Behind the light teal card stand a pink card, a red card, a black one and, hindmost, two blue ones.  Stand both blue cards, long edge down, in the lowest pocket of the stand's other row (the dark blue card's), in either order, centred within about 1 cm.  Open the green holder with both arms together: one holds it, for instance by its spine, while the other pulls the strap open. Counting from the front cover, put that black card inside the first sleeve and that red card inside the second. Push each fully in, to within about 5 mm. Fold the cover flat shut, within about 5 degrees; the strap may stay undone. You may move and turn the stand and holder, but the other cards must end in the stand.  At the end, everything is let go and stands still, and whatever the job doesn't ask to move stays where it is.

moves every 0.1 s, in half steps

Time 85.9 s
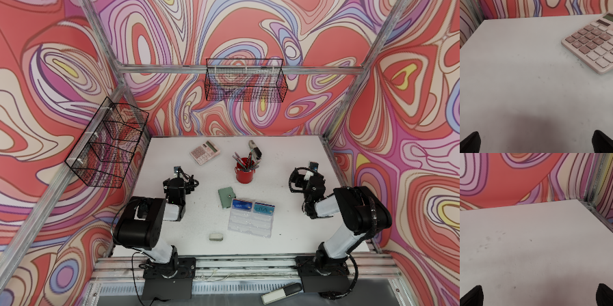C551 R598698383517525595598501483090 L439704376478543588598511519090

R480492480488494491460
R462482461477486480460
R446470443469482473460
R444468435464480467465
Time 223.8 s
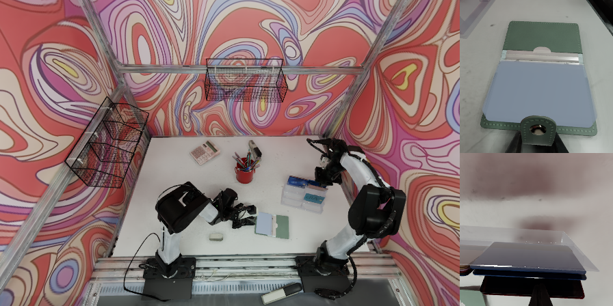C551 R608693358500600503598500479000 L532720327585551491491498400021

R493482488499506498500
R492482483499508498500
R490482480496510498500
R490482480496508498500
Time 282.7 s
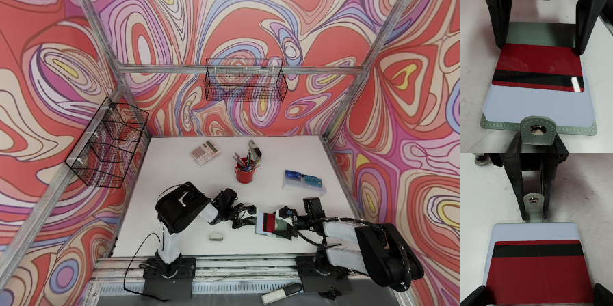C551 R553717323418554517520500598084 L532720327585551491491498400021

R494492499
R497496500
hold
hold
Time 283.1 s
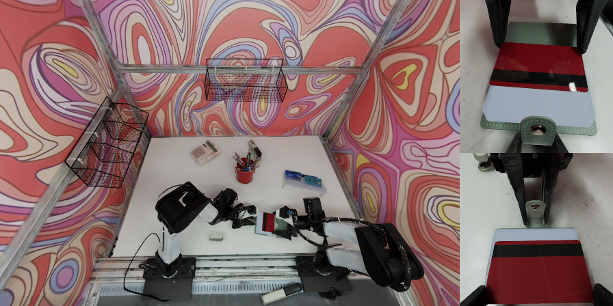C551 R552715323416552517519499598084 L532720327585551491491498400021

hold
hold
R500506500
R500508500
R500512500
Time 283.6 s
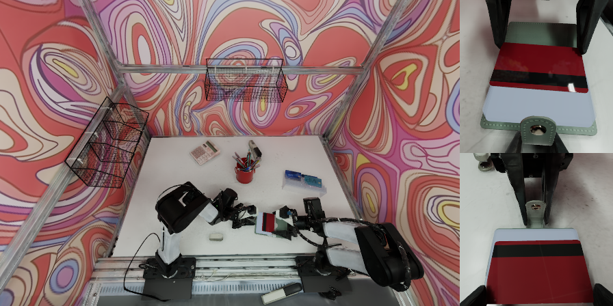C551 R552716323416552517519498598084 L532720327585551491491498400021

R500514500498500501500
R500516500
R500514503
R501508504
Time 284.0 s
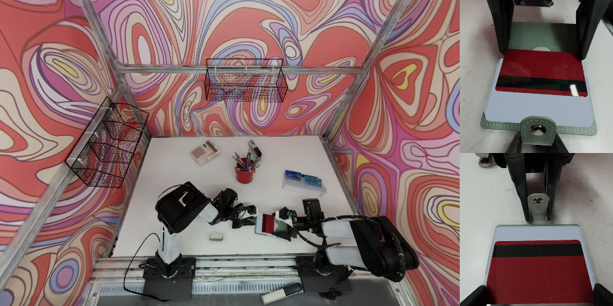C551 R552718322416551516519499598084 L532720327585551491491498400021

R501504504
R502504503500502500514
R502506503500502500506
R503506500498502501505
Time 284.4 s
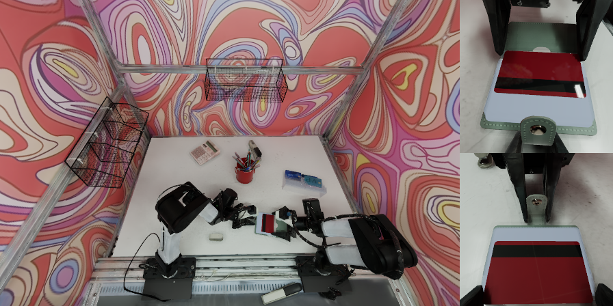C551 R552718322415551517519498598089 L532720327585551491491498400021

R503504500
hold
hold
hold
hold
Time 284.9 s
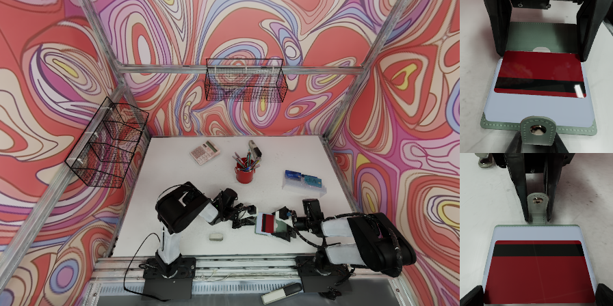C551 R552718322415550517519499598089 L532720327585551491491498400021

hold
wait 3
R509498498
R518496496
R524480494
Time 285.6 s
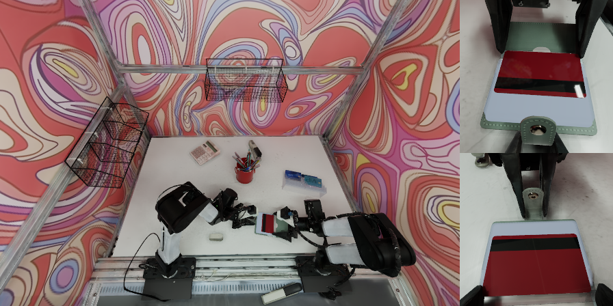C551 R554718322416551518521501598089 L532720327585551491491498400021

R524464492
R528450506503494490495
R534450511494492482495
R542458521484494469490
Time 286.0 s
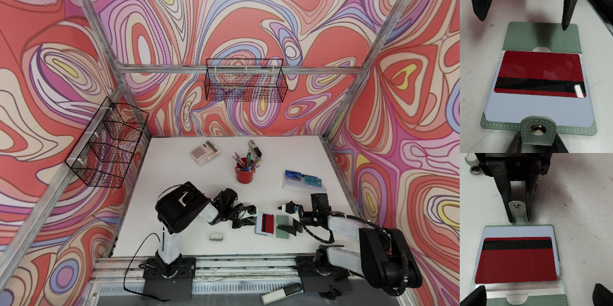C551 R559710328417552521522496597083 L532720327585551491491498400021

R549470528480496458490
R541492511478496462490
R547498512476498456490
R553498517475500451490
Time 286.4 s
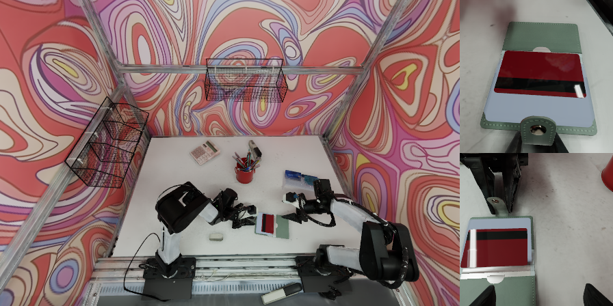C551 R564704335426565517521499598068 L532720327585551491491498400021

R548492519480500458490
R552488525483502455490
R557490524479502450490
R550492519482500458490
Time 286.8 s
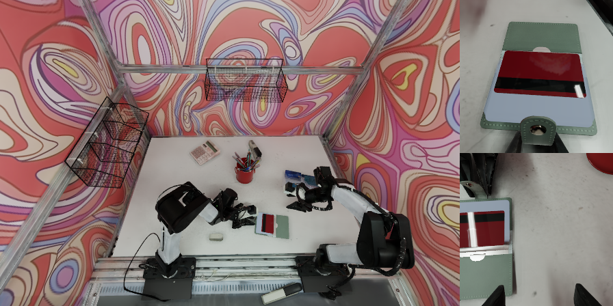C551 R570701343440578515524499597053 L532720327585551491491498400021

R554486527483500455490
R558484526479502450490
R550486519481500456490
R552482525483500455490
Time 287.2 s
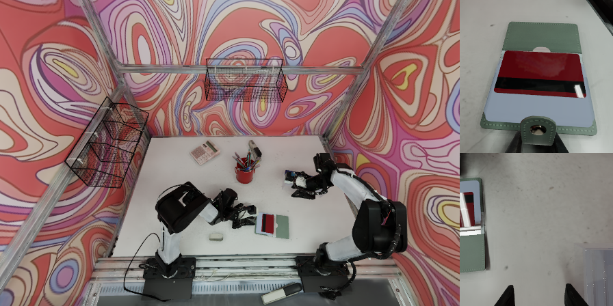C551 R577697352455588513526499597038 L532720327585551491491498400021

R557482521479502450490
R548484516481502456490
R549486520483502455490
R548490513481502456490
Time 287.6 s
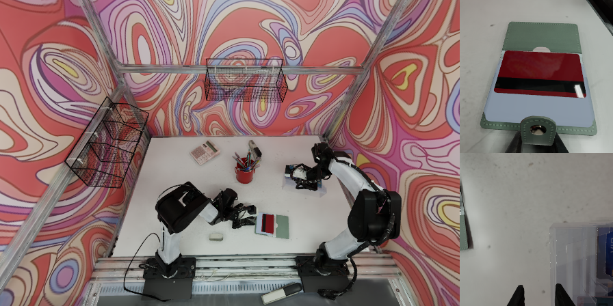C551 R583694359470595509527499596024 L532720327585551491491498400021

R548490519481502456490
R536494507486502465490
R533500500485502468491
R528502496487500470493
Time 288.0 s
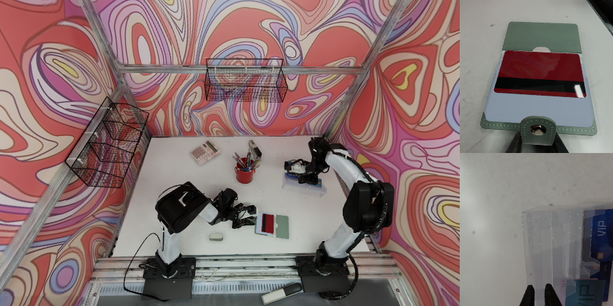C551 R586694363482598506529499596011 L532720327585551491491498400021

R525502506488500471495
R522502506490500475495
R522500503492500476500
R521498501493498478500
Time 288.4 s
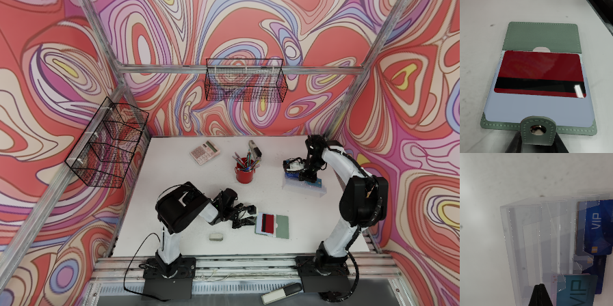C551 R589695367490599504530499595000 L532720327585551491491498400021

R520498502491498479500
R518498504491498479500
R517498499492498481500
R514496492492498483500
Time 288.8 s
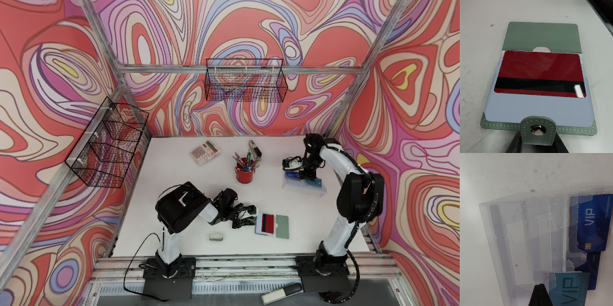C551 R590696369495600503531499595000 L532720327585551491491498400021

R511492489493496485500
R509492488493496488500
R509492488493496488500
R507494487493496488500
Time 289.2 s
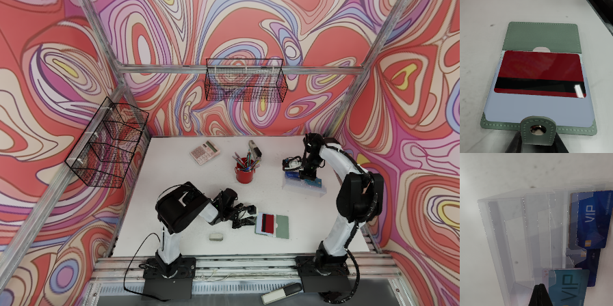C551 R591696369497600502531499595000 L532720327585551491491498400021

R507494489495496491500
R505496491495498494500
R505498496
hold
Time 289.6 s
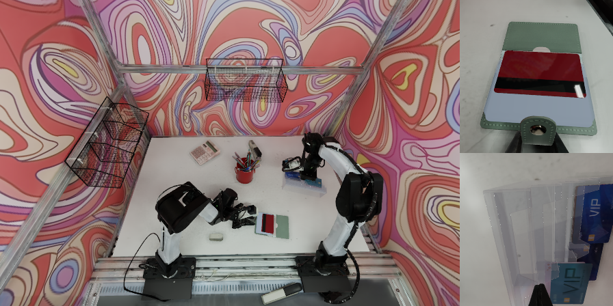C551 R592695368501600499530500595000 L532720327585551491491498400021

hold
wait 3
R507502502
R515506503501498502500
R523506507501496502500
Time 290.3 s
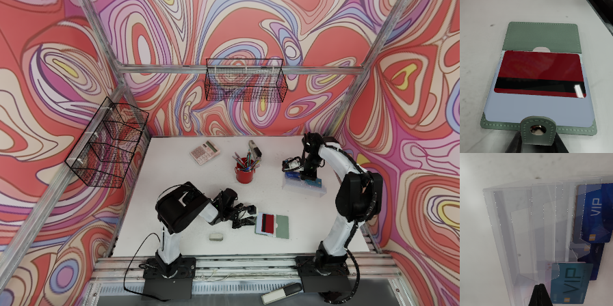C551 R592695367501600499529501596000 L532720327585551491491498400021

R529508508
R530510509501496502500
R526508510503494500500
R516504511504494502500
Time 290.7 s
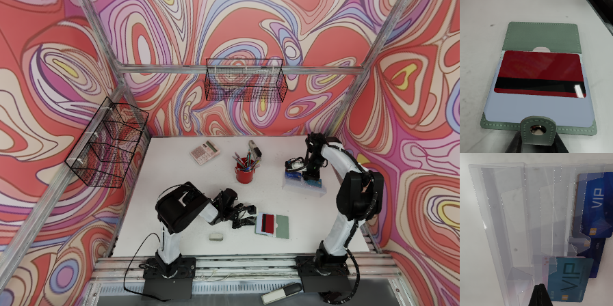C551 R595697368501600498528502596000 L532720327585551491491498400021

R512502509
R509512508
R508522507
R506532505
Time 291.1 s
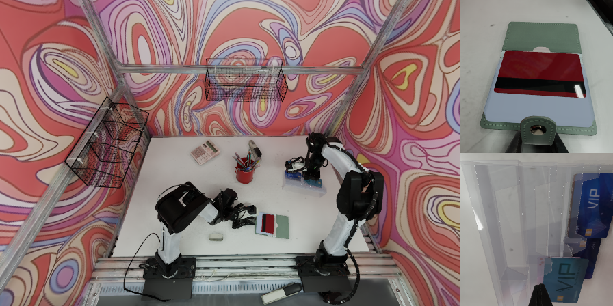C551 R596697369501600499526500597000 L532720327585551491491498400021

R506540501
R506534498
R505528496
R504520495
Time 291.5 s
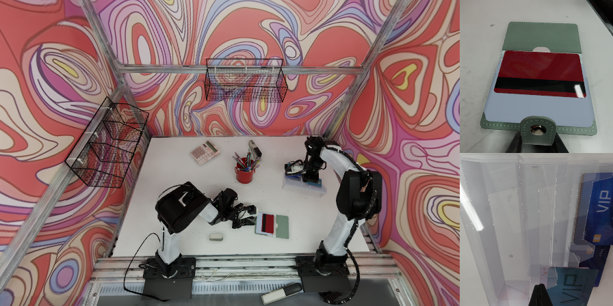C551 R596702368501600499526501597000 L532720327585551491491498400021

R503514490
R501508489
R499502486
R498496481
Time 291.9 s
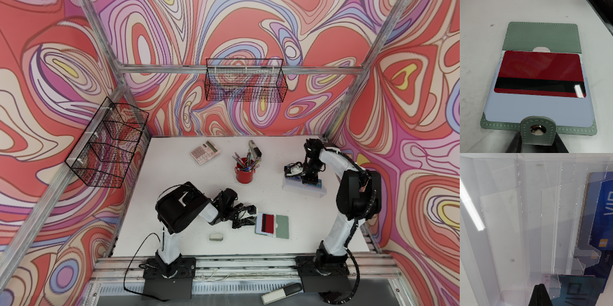C551 R596704367501600498526502597000 L532720327585551491491498400021

R497492480
R498488478
R498486478
R497486477
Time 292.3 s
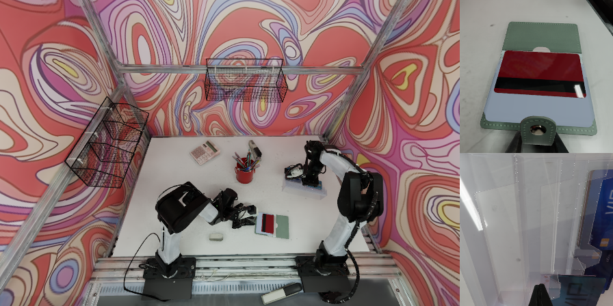C551 R596705364501600498526502597000 L532720327585551491491498400021

R494488476
R493488475
R493488475
R492488481
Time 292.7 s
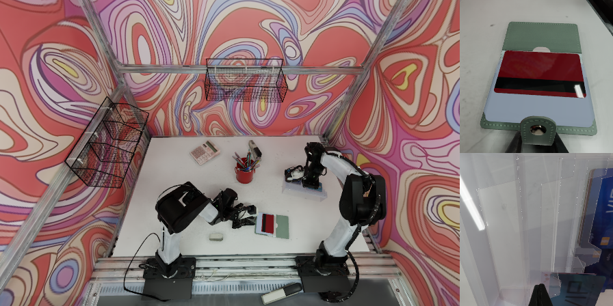C551 R595704362501600498526502597000 L532720327585551491491498400021

R495490486
R495490491
R497492490
R498492491
R497490492
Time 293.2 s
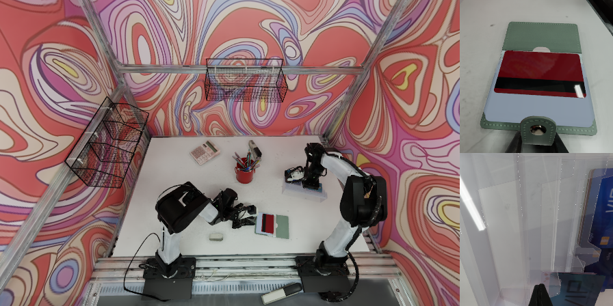C551 R595704361501600498526501597000 L532720327585551491491498400021

R498490494
R498494497
R498498497
hold
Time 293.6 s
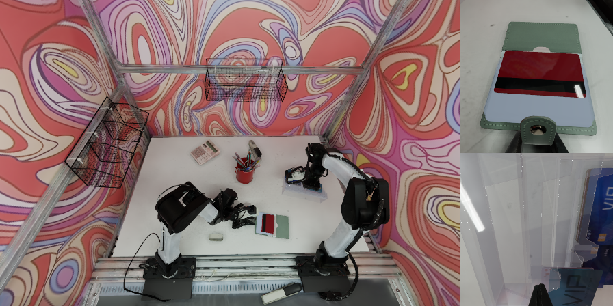C551 R595703360501600500526500596000 L532720327585551491491498400021

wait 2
R498492501
R498484501
R500476503
R500468503
R500464503500500500527
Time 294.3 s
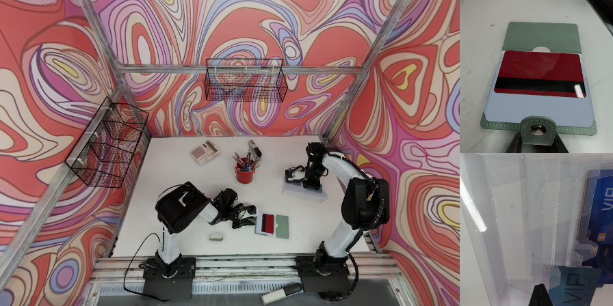C551 R595701360500600499526501596005 L532720327585551491491498400021

R500464503500500500527
R498472494494500499517
R496482482488500501500
R494488479485500504500
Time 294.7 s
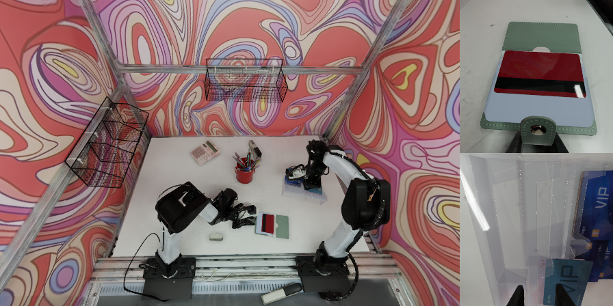C551 R594698358499600496527504596026 L532720327585551491491498400021

R494492476484500505500
R496492485488500501500
R498496494491500502500
R500502500
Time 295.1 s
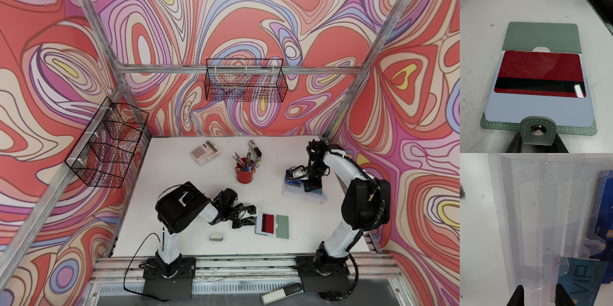C551 R593698356498600491527509596026 L532720327585551491491498400021

R501508504
R501514504
R501518504
R502520503
R501522502
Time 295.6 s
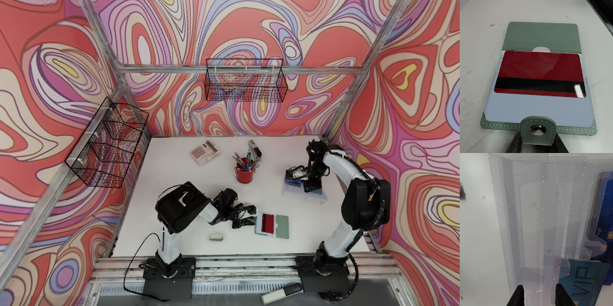C551 R593698355497600491527509596026 L532720327585551491491498400021

R500520497499500498500
R499518496
R498514494503500498500
R498506497
